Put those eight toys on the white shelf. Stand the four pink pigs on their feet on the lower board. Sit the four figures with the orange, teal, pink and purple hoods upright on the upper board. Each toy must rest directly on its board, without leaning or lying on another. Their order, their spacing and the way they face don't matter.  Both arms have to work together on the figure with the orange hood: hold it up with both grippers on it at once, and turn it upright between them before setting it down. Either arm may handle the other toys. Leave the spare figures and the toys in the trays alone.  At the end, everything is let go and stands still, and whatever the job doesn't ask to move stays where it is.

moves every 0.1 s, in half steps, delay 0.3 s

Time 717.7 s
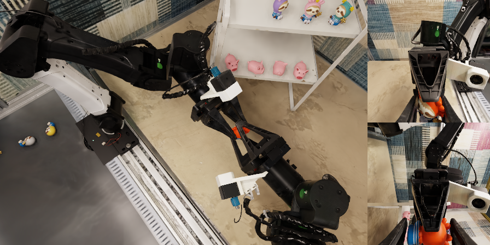C565 R526615300437491577505400492072 L528614297561508421421501439028

L503502502
R506500495501502498500 L505502504
R512500487501506498500 L505502504
R524502475503512500500 L504496508498490503500
R532504467504516498500 L502490514498484503500
R543508460504520498500 L504480525496472502500
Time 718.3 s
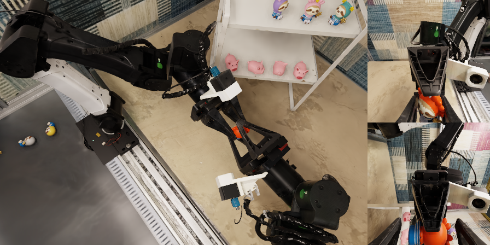C565 R526615299436491577505400492073 L528614297561508421420501439028

R550506453504522498500 L502474534495462504500
R549506451504518498500 L502474544491452506500
R545506453504514498500 L503480550490446510500
R535508464501506498500 L505488556488440513500
R526508469 L507496558488438516500
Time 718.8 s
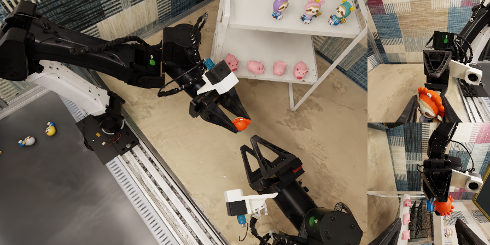C565 R534615290447489584502401488073 L528607300571503429429505430028

R512504481 L509498562485438516500
R502502491 L509496564485436516500
R497502498 L509490569485434514500
L506478569487434510500
R502504501 L503470572487432508500
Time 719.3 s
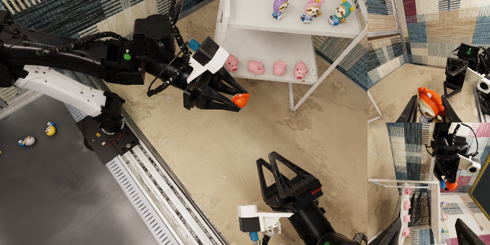C565 R539616284450488586500401487073 L527599308589500454454502411028

R503504502 L501468576488432506500
R503504502 L500472577486430505500
R503504502 L497474580486430505500
R503504502 L496474579488430503500
R505506504 L493472580488430503500
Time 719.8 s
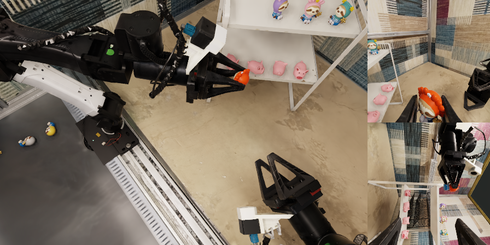C565 R539616284449488585500401486073 L527591317599499486486498401028

R505506504 L493474577489430504500
R505506504 L490476577489430504500
R505506504 L488476576489432504500
R505506504 L485478574489432504500
R505506504 L482478571490432503500
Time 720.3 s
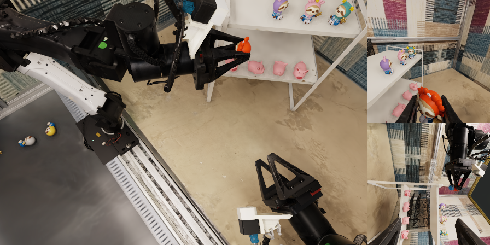C565 R539616284449488585500401486073 L527582327598498522522493403028

R505506504 L480480567490434503500
R503504502 L480484570490438503500
L480488570490442503500
L484502578493450502500
L486514582496460505500
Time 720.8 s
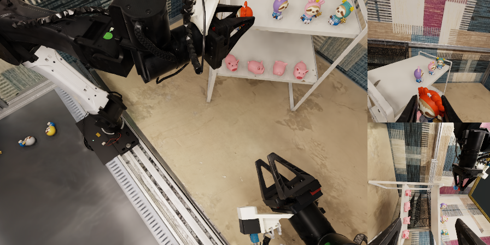C565 R539616284449488585501401487073 L527574338583498556555488417028

L491522566498472506500
L496524549498484506500
L502526537498492506500
L505528534498496506500
L508530526498498506500
